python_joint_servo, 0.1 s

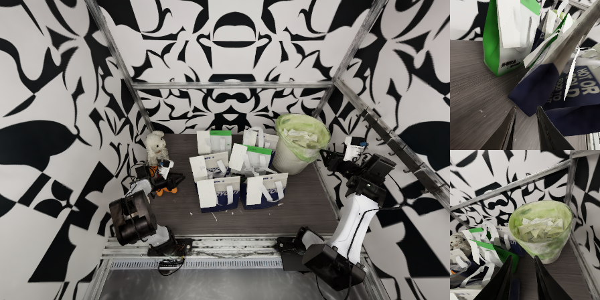R joints -41 56 67 -36 -50 -2, 289 -378 369, 93 22 -29, 13 -95 -30, 34. L joints 26 86 43 -25 69 44, 309 278 137, 51 -80 -32, -69 -60 39, 33. Camera -118 61 893, 63 -2 -78, -1 -100 1
right.servo_j([-0.709, 0.981, 1.163, -0.629, -0.876, -0.026])
right.gripper.move(0.034)
left.servo_j([0.460, 1.498, 0.747, -0.442, 1.204, 0.776])
left.gripper.move(0.033)

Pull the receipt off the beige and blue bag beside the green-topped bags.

right.servo_j([-0.613, 1.152, 1.313, -0.420, -1.141, 0.280])
right.gripper.move(0.033)
left.servo_j([0.449, 1.727, 0.954, -1.129, 1.315, 1.468])
left.gripper.move(0.023)
